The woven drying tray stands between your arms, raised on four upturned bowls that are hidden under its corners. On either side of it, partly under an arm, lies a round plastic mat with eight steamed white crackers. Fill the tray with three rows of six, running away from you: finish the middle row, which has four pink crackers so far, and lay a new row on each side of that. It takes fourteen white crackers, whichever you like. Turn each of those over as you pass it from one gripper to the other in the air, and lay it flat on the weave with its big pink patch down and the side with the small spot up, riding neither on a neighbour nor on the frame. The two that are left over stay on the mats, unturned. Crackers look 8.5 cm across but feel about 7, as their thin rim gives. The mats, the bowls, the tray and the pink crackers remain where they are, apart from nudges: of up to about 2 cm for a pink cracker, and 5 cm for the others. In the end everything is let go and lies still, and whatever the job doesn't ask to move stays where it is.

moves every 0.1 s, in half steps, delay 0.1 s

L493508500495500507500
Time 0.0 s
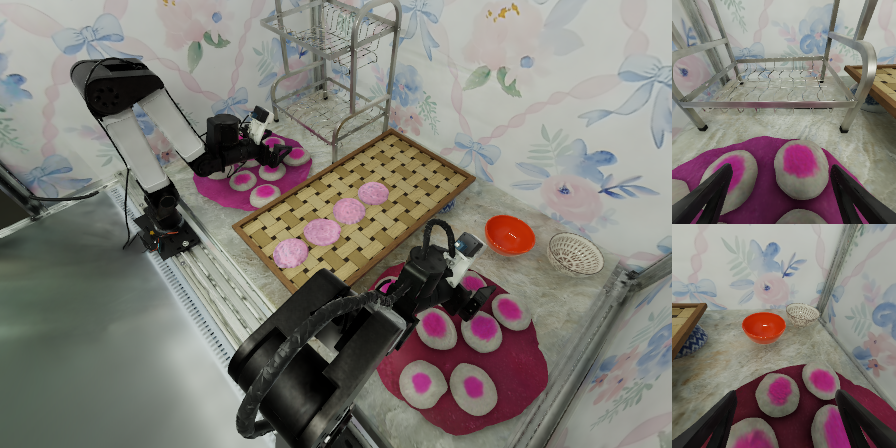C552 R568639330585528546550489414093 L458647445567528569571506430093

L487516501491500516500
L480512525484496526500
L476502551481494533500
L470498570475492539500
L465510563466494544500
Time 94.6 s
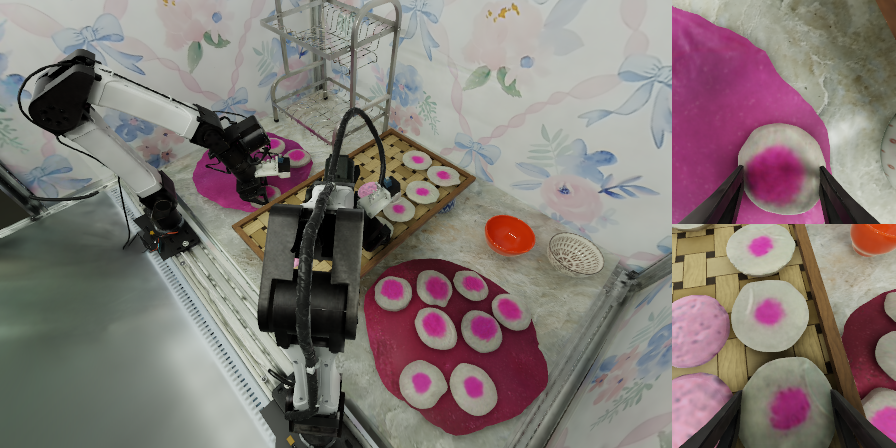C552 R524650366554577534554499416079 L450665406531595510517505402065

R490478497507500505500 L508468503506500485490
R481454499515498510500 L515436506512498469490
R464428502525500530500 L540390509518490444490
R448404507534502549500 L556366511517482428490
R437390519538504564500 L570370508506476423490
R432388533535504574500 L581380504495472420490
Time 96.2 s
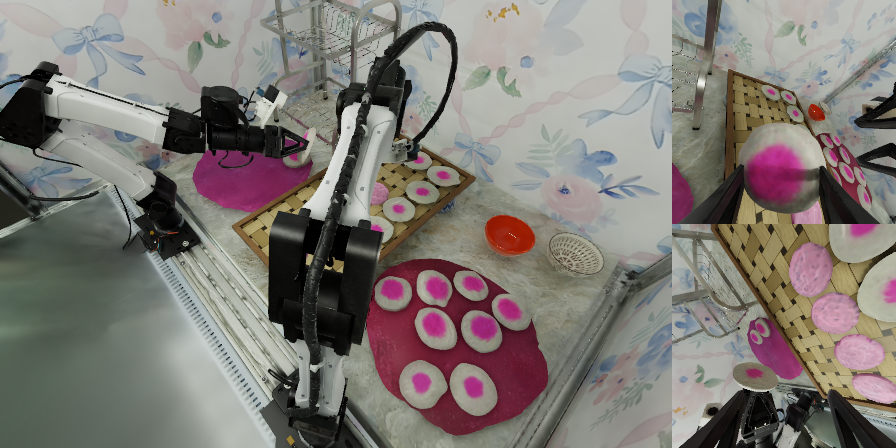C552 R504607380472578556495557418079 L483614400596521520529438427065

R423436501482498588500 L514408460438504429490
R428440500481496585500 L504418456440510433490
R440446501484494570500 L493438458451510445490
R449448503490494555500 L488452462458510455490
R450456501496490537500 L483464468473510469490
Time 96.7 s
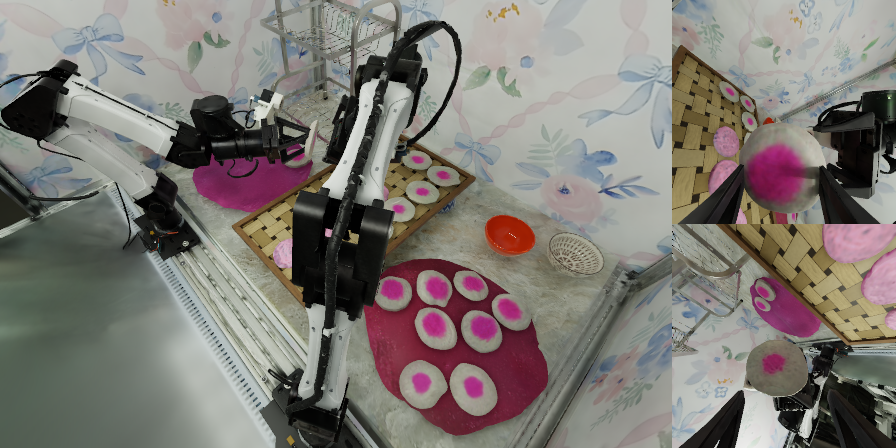C552 R496599384444566550473543414079 L486606392599498513504412454065

R450462498501488526500 L481472474485508477490
R458470497502488518500 L484476484493504483490
R465478494501490516500 L487476488496504485490
R469480495502490514500 L489474495499502484490
R472482495501492513500 L488474496500500486490
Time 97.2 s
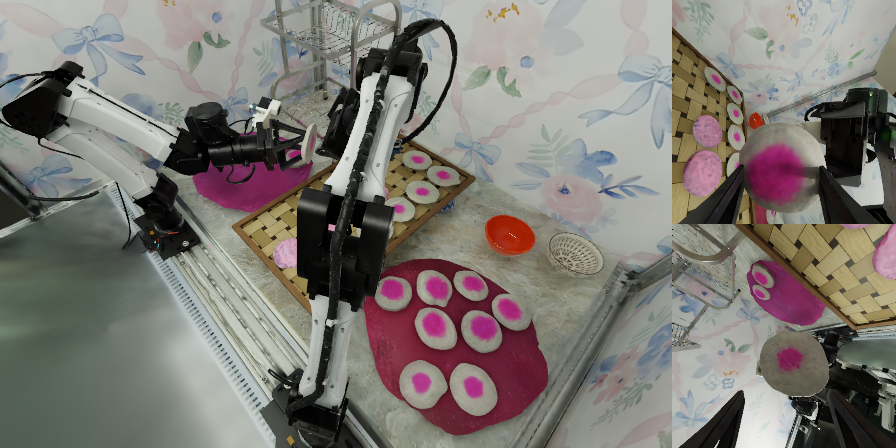C552 R494597385440563549471541413079 L485606389599494510498408461065

R472482495502492511500 L488476496502500487490
R472484495502492511500 L490480497503500490490
R476484495503492510500 L492482497503500490490
R483488496503494507500 L494484498503500492490
R492492497 L497492498
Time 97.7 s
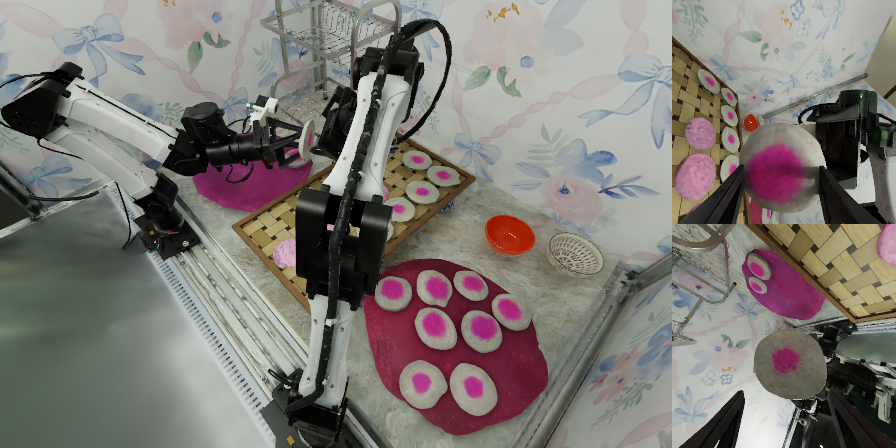C552 R491595384435560548472540413079 L484603389599489510494408460065

R498496499
hold
hold
hold
hold
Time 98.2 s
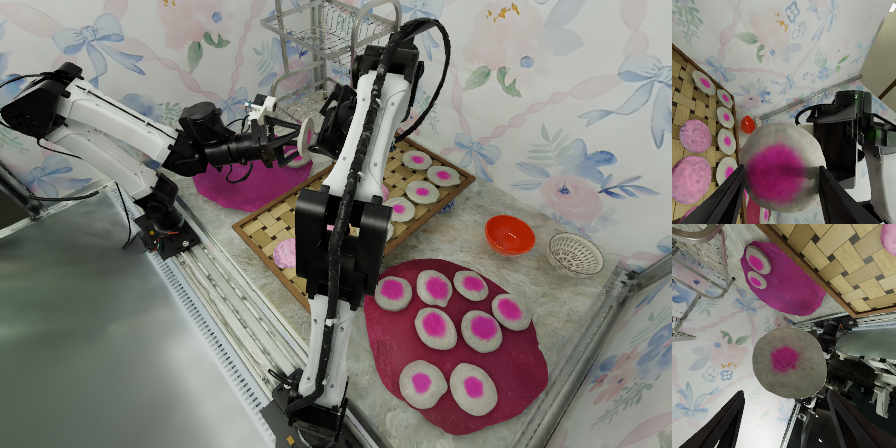C552 R491594384434559548472540413079 L483602389599487510492409460065

hold
hold
hold
hold
hold
R491514509498496506514
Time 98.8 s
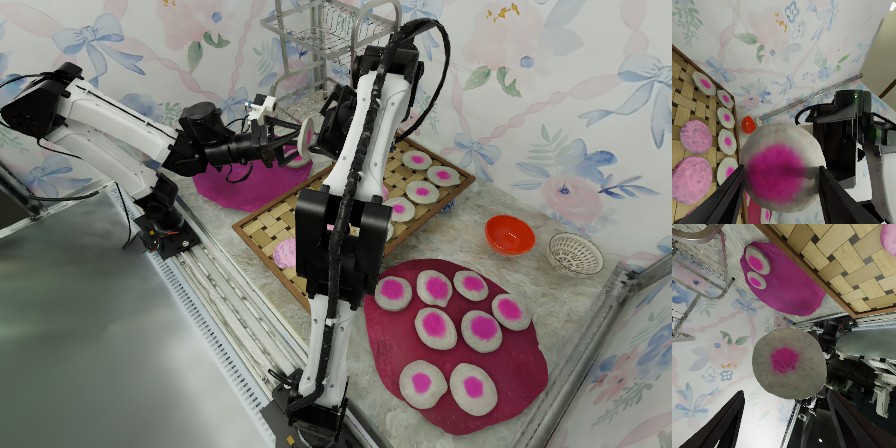C552 R491594384434559547472539412079 L483602389599487510493409459065

R483528517496490512514
R470540525495486514508
R459546527493484513500
R460532521496486509500
R467514516501490506500
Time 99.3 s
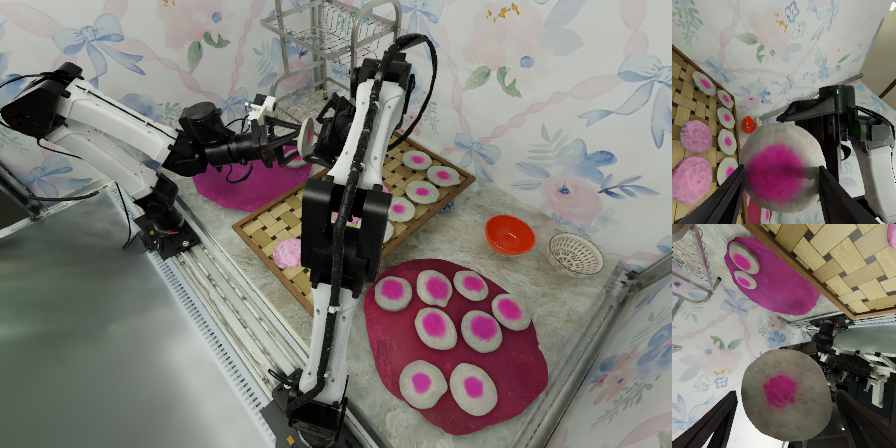C552 R486604388428557539476531408092 L483602389599488510493409459065

R480500510504494505500
R488496506505496503500
R492496504
R495496504
R495498504
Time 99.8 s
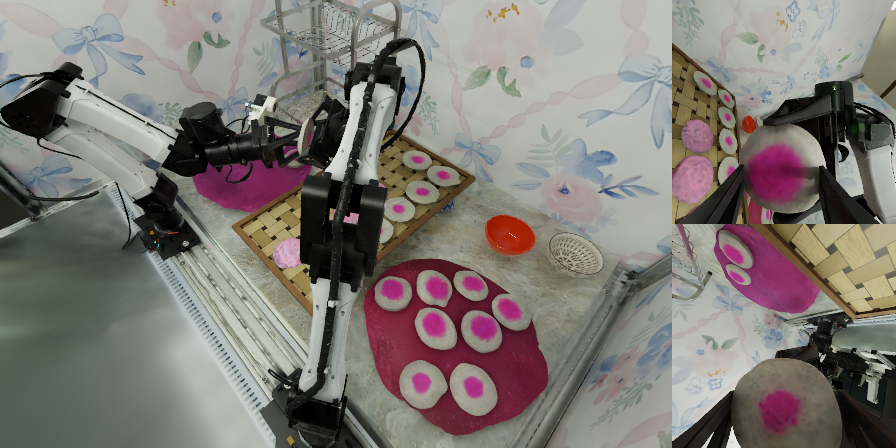C552 R484604389427556538477532408092 L484603389599488510493409459065

R493498503
R495498504
R496498502
hold
hold
hold
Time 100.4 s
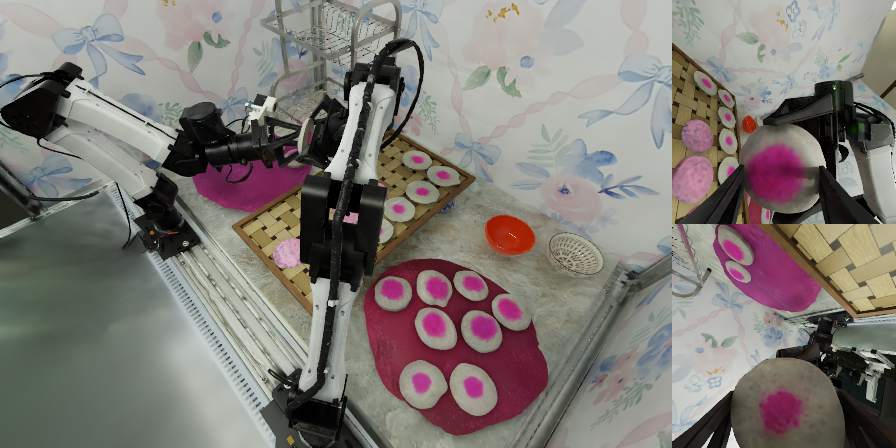C552 R483604389426555538478533408092 L484603389599488510493409459065

hold
R500500500498500499462
R500500500498500499462
R498500499498500499480
R501500498500500500483
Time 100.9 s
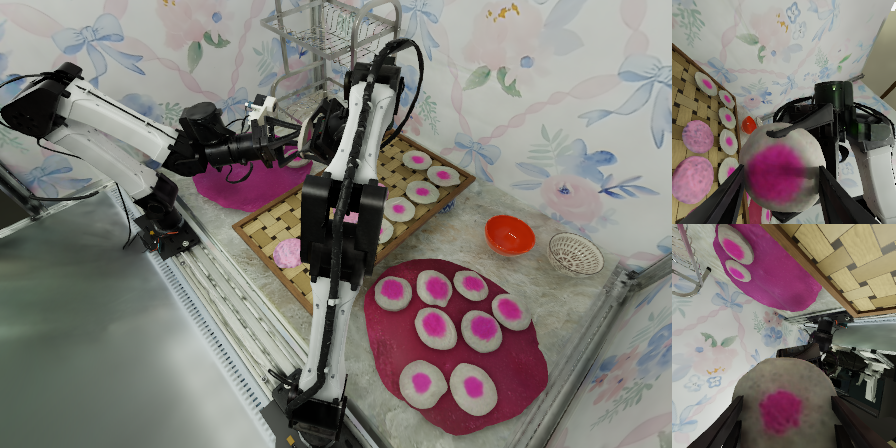C552 R483604389426555538478533408070 L483603389599488511493409459065

R501500498500500500484
R500500497500500500485
hold
hold
hold
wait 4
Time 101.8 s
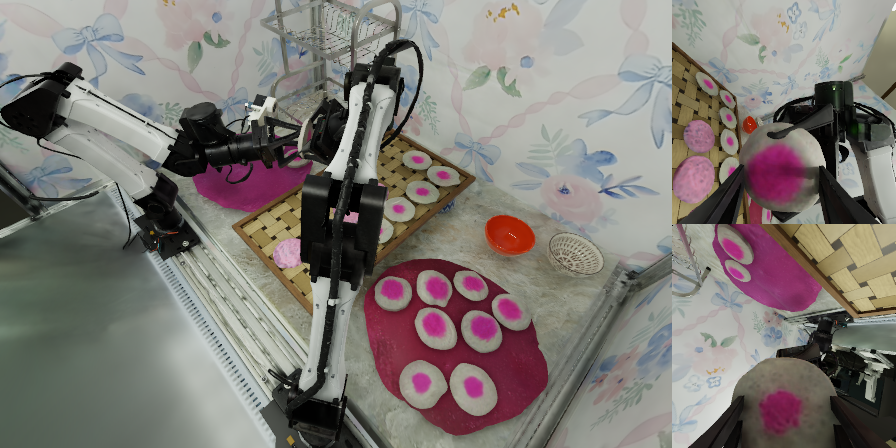C552 R483604390425555537478533408070 L483603389599488511494409459065

L501496498
R501496498 L501496498
R500496497 L501496498
R508496499501504496490 L494494501500500497528
R517496500503506492490 L490492503500500497528
R538486488513510468490 L480526542505484513519
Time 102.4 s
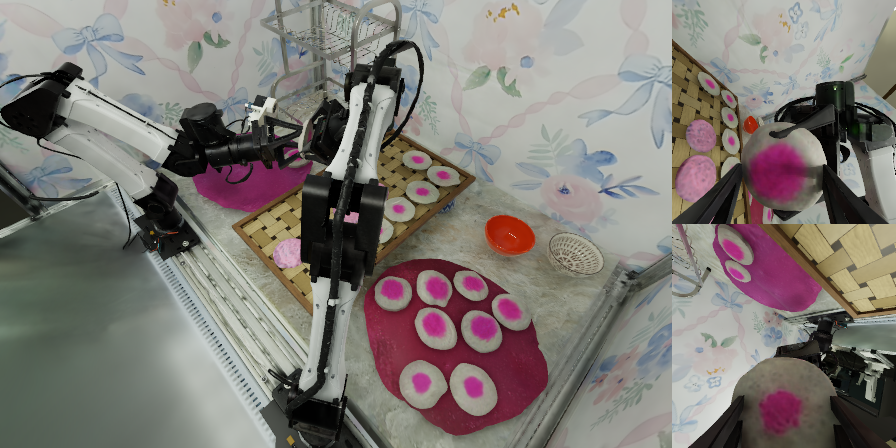C552 R484605389426556537478532408070 L483603389599489511494409459091

R557472475525516444490 L468564583511470533500
R555470461531514429490 L470592621516456550500
R545474458533510420490 L478606637516450563500
R536496464530504416490 L484604636514454569500
R528520471524502414490 L484586636514456569500
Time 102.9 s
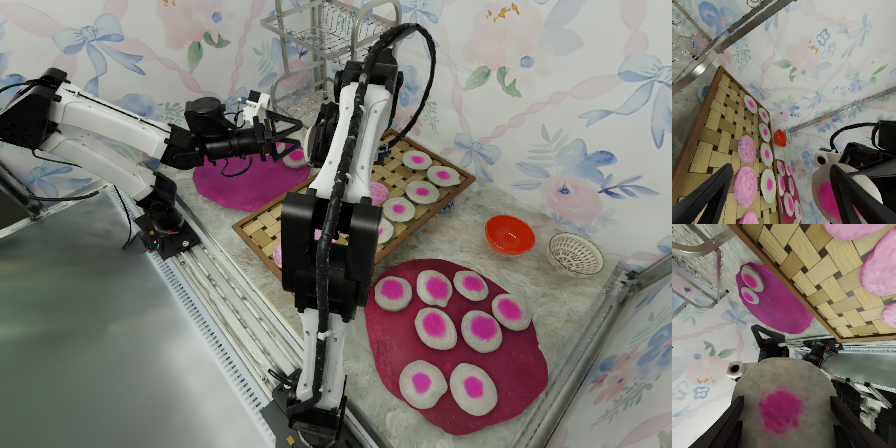C552 R488603379451573547488549413070 L479615409594510533525414456091

R530532472522502415490 L473576633513458571500
R536524474523502413490 L464576626509462573500
R541514473527502414490 L451580620507464576500
R544508473527502414490 L440582615503468578500
R549510469527502414490 L427582605499470580500
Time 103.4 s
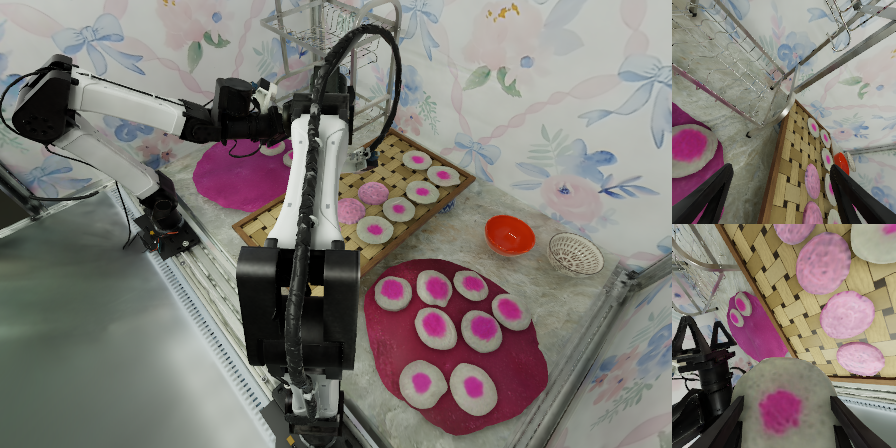C552 R486613367485585550519552417070 L474626433572542555566435463091

R551510470526504413490 L418582601493472581500
R553514467524504414490 L406582590489476581500
R556512466523506413490 L399582583485478580500
R560520461519506415490 L392582572481480578500
R559526459517506418490 L392580565478482573500
